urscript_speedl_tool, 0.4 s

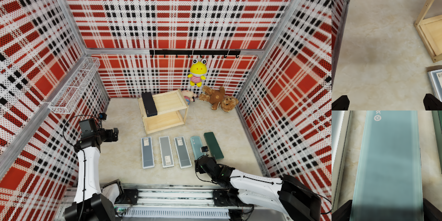R 227 854 300, -11 74 66, 98 -1 18, 74. L -321 673 399, 1 72 69, 100 -1 -1, 86. Camera 882, 0 77 64, 100 0 0

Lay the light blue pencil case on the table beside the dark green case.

speedl(in_tool([-0.008, -0.007, 0.017, 0.04, 0.02, 0.02]), a=5) # right
rq_move(157) # right
speedl(in_tool([0.000, 0.000, 0.000, 0.00, 0.00, 0.00]), a=5) # left
rq_move(1) # left
